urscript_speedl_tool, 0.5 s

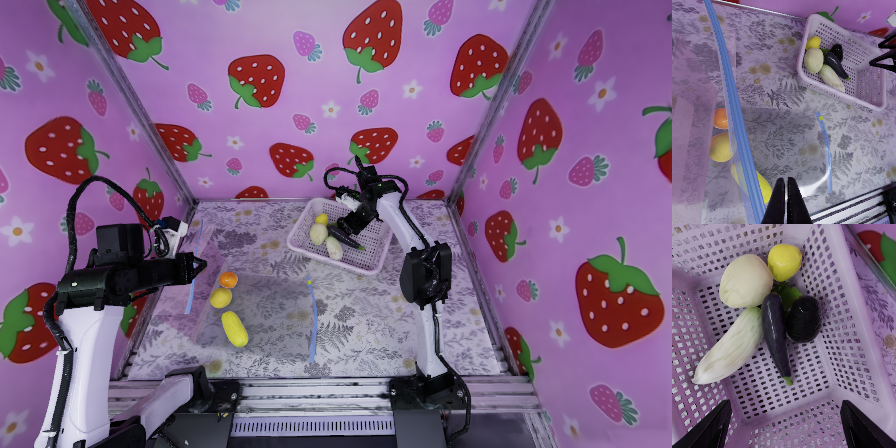R 66 728 599, -26 91 32, 65 -8 75, 80. L -328 581 345, 35 72 60, 93 -34 -13, 3. Camera 900, 0 78 63, 100 0 0

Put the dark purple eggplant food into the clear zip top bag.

speedl(in_tool([-0.024, 0.023, -0.015, 0.02, -0.03, 0.02]), a=5) # right
rq_move(33) # right
speedl(in_tool([0.000, 0.000, 0.000, 0.00, 0.00, 0.00]), a=5) # left
rq_move(255) # left
